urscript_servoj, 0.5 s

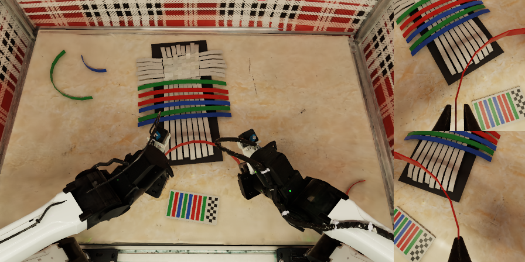R joints 45 60 37 -29 7 17, 219 -115 121, 53 35 -78, 45 -89 -10, 1. L joints -53 66 48 -38 -18 -21, 220 98 144, 55 -24 -80, -44 -90 -3, 14. Camera -2 8 859, 40 -1 -92, -1 -100 1
servoj([0.7828, 1.0424, 0.6487, -0.5012, 0.1305, 0.2976]) # right
rq_move(254) # right
servoj([-0.9225, 1.1604, 0.8336, -0.6574, -0.3108, -0.3644]) # left
rq_move(219) # left

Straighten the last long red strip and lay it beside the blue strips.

servoj([0.7828, 1.0424, 0.6469, -0.5000, 0.1300, 0.2976]) # right
rq_move(255) # right
servoj([-0.9300, 1.1567, 0.8078, -0.6547, -0.3308, -0.3717]) # left
rq_move(255) # left
